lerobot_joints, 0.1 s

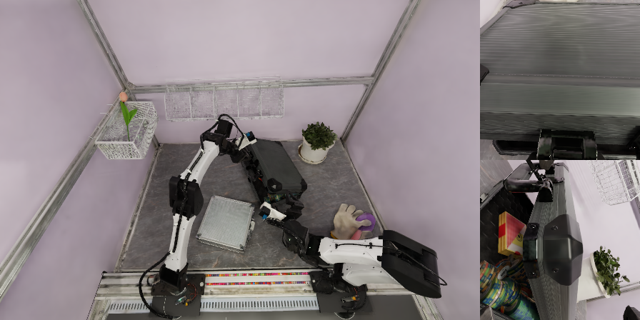R joints 63 73 19 42 56 -51, 264 -109 165, 99 8 -12, 14 -47 87, 92. L joints -20 136 134 -57 34 42, 502 22 170, 22 -67 -71, -95 -31 0, 36. Camera -109 40 890, 63 2 -78, -1 -100 -3
{"right_j1.pos": 62.6, "right_j2.pos": 72.8, "right_j3.pos": 18.7, "right_j4.pos": 41.7, "right_j5.pos": 56.3, "right_j6.pos": -51.1, "right_grip.pos": 100, "left_j1.pos": -20.4, "left_j2.pos": 135.6, "left_j3.pos": 134.3, "left_j4.pos": -56.5, "left_j5.pos": 33.7, "left_j6.pos": 41.8, "left_grip.pos": 39}

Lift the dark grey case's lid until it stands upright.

{"right_j1.pos": 62.6, "right_j2.pos": 72.8, "right_j3.pos": 18.7, "right_j4.pos": 41.7, "right_j5.pos": 56.3, "right_j6.pos": -51.1, "right_grip.pos": 100, "left_j1.pos": -20.4, "left_j2.pos": 135.9, "left_j3.pos": 134.5, "left_j4.pos": -57.3, "left_j5.pos": 35.3, "left_j6.pos": 42.7, "left_grip.pos": 26}
